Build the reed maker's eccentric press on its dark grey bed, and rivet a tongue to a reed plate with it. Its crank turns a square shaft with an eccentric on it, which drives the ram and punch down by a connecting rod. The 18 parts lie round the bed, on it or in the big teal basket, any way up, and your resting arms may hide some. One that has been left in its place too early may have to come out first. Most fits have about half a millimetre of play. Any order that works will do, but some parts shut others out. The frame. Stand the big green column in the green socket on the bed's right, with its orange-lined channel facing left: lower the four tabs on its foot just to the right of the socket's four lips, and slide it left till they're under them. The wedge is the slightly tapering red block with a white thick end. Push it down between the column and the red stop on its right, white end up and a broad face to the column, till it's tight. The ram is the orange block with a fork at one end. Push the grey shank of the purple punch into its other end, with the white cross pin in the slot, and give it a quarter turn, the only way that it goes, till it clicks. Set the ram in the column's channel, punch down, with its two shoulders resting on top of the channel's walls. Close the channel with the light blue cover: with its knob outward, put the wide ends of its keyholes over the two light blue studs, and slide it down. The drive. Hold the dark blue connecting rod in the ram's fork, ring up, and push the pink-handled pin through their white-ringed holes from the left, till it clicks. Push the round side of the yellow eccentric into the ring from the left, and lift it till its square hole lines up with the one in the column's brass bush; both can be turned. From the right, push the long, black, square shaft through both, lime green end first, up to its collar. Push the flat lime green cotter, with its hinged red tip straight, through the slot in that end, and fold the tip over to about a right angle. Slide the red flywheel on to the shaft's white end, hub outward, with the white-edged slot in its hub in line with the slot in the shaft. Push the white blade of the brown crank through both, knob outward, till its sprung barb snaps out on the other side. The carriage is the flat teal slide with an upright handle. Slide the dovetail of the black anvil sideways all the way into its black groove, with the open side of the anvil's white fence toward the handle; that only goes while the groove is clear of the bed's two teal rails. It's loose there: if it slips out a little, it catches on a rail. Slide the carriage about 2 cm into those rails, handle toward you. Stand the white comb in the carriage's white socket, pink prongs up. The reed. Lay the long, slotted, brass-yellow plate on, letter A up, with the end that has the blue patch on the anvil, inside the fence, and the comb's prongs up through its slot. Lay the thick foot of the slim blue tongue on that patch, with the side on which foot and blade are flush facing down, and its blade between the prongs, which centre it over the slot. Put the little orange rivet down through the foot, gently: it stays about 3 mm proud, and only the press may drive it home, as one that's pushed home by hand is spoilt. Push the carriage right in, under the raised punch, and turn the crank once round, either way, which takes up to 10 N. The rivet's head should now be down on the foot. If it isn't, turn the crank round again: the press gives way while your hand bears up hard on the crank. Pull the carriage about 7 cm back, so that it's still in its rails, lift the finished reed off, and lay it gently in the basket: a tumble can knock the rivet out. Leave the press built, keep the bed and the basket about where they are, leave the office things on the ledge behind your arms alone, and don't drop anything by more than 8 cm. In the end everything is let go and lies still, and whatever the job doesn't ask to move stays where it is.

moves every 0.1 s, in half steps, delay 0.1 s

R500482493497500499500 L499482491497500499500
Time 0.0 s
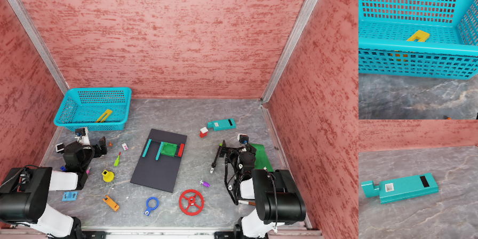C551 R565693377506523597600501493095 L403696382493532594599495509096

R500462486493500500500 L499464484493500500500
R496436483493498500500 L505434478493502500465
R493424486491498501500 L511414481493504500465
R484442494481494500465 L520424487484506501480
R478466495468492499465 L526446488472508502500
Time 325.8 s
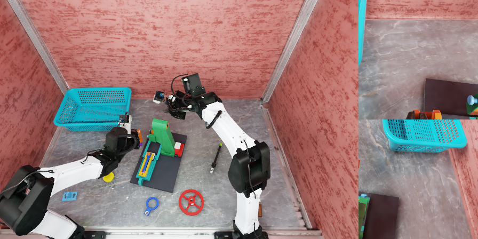C551 R486656394433562542516458589027 L454683385519540590598493483006

R493508500493494504500 L526456514534502504496
R494510502494496502500 L519458511527498501496
R497512502494498502500 L517462508522496497496
R501512502 L519466504518496495496
R503506501 L519466504516496495496
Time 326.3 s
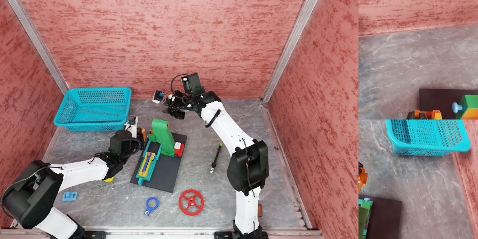C551 R485657394431562538515460591027 L458682385520534592598499479006

L517466503516496495496
L509466506516494495496
L506466508514494493496
L504466509514494493496
L506466508514494493496
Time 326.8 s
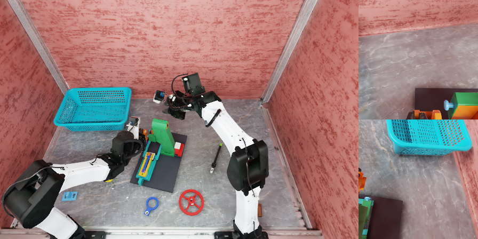C551 R485657394431561538515461591027 L460682385520533592598500478006

L506464508514496493496
L506468508514496493496
L503472508511498495496
L503480505507498496496
L502488503
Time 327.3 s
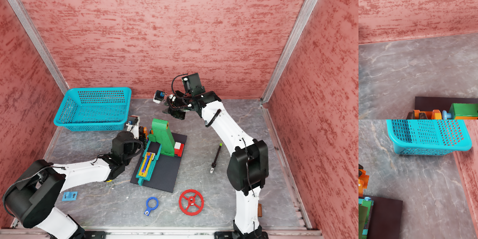C551 R485657394431561538515461591027 L460679386519528594598499481006

L504492502
L504494502
L503496501
hold
hold
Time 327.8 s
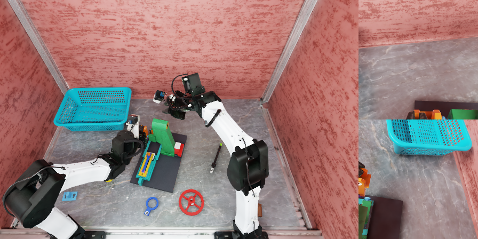C551 R485657394431561538515461591027 L460678386519527594598498481006

hold
L506502498
L511504498498502501496
L515504497
L515508497498502504496
L511512498
L506512498
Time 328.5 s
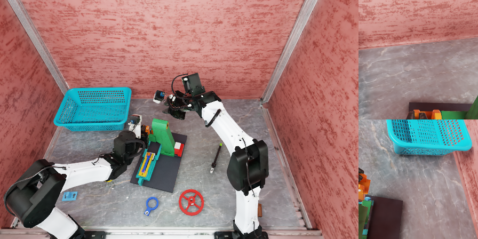C551 R485657394431562538515461591027 L463677386521526594598498479006

L502510499
L502508499
L500508500
L499510498
L497510499
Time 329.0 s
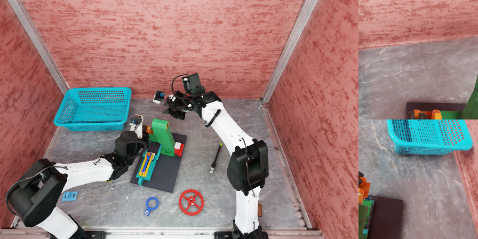C551 R485658394431562538515461591027 L464677385521526594598499479006

L497510499
L497510499
L497510499
L499508498
L500504500
hold
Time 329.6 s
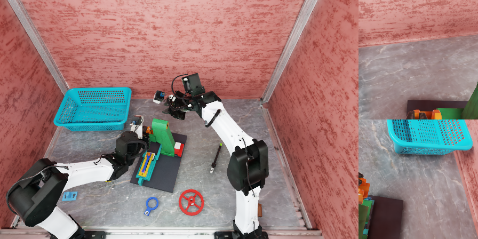C551 R485658394431562538515461591027 L464678385520527594598499479006

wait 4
L498498501
L495500503
L500500500502502499496
L506500498
L509500496
L511500498
L511496498
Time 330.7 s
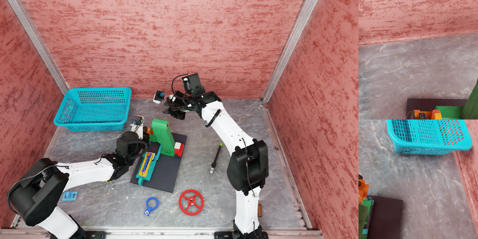C551 R485658394431562538515461591027 L464679385520528594598500479006

L512496497
L515494497
L517494496
L517494496501506497496
L511494498
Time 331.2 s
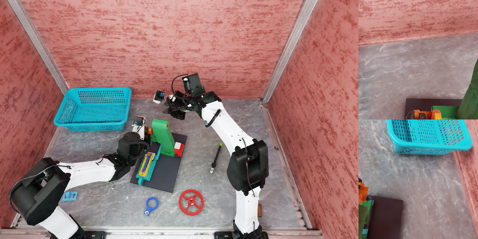C551 R485658395431562538515461591027 L466679385520528594598500479006

L506496498
L504498499
L504498499
L504498499
hold
hold
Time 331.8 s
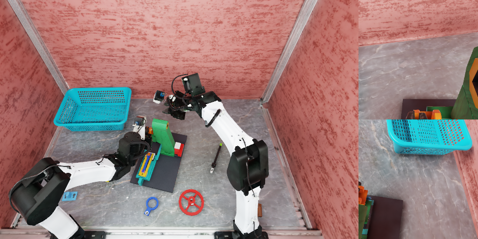C551 R485658395431562538515461591027 L467679385521528594598500478006

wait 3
L504498499
L509500499
L512500497
L514500496
L515502497
